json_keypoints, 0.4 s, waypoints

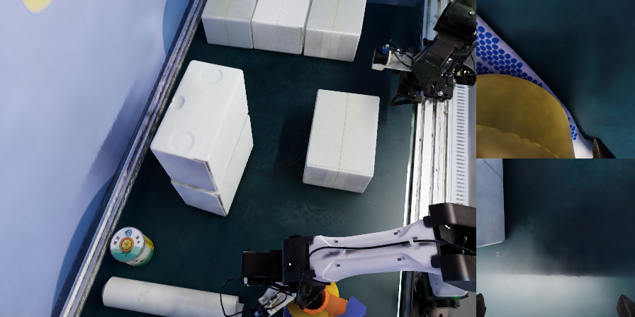R 126 -171 86, 37 0 -93, 0 -100 0, 96. L 287 368 45, -1 0 -100, 82 -57 -1, 59. Camera 304 477 896, 19 -40 -90, -96 -25 -10
{"right": {"points": [81.5, -170.1, 198.0, 126.2, -112.8, 86.3, 125.7, -228.5, 86.7]}, "left": {"points": [288.4, 367.4, 164.7, 319.5, 345.1, 44.3, 254.4, 390.0, 45.1]}}

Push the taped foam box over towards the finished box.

{"right": {"points": [81.6, -170.2, 198.0, 126.4, -112.5, 86.3, 125.9, -229.2, 86.8]}, "left": {"points": [289.9, 360.5, 221.6, 320.2, 333.8, 101.7, 258.2, 384.4, 101.5]}}
